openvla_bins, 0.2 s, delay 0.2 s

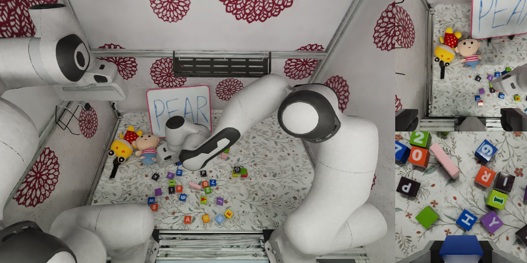R -86 146 901, -2 64 77, -89 34 -30, 29. L -316 -83 613, 0 64 77, 100 -1 1, 78. Camera 888, 0 -64 -77

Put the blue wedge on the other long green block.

149 118 132 128 140 144 61 128 128 128 128 128 128 255
